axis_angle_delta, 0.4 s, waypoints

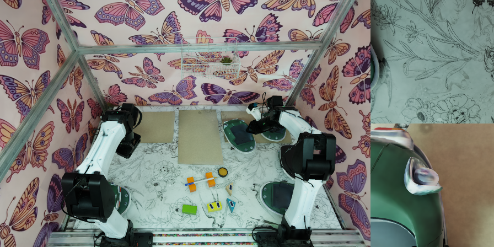R 482 -257 95, 33 41 -85, 44 -86 -25, 20. L 307 310 183, 10 17 -98, 92 -40 2, 43. Camera -116 61 883, 63 1 -77, -1 -100 -2

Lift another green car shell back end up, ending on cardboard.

right position: 4.5 -2.3 -0.2; rotation: -0.66 0.18 -0.73 12.2; gripper: 0.0
left position: -2.8 5.7 -1.7; rotation: 0.43 0.10 0.90 12.4; gripper: 4.4
